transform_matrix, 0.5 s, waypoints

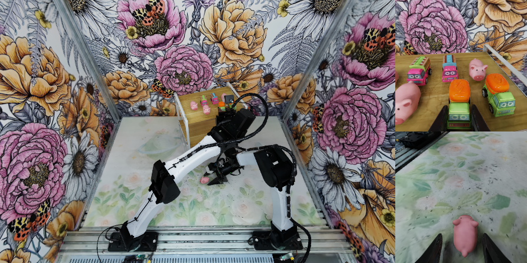R 279 -23 22, -27 83 -49, 95 31 -1, 52. L 451 -80 352, 97 15 -19, 16 -99 3, 25. Camera -126 42 893, 64 -1 -77, -1 -100 1
right matrix: -0.137 0.952 -0.273 0.279 0.467 0.305 0.830 -0.023 0.874 -0.013 -0.487 0.022; gripper: 0.052
left matrix: 0.186 0.160 0.969 0.451 0.060 -0.987 0.151 -0.080 0.981 0.030 -0.193 0.352; gripper: 0.025

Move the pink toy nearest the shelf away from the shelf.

right matrix: -0.146 0.952 -0.268 0.293 0.467 0.305 0.830 -0.062 0.872 -0.005 -0.489 0.046
left matrix: 0.200 0.160 0.967 0.452 0.033 -0.987 0.156 -0.074 0.979 0.001 -0.202 0.350; gripper: 0.044
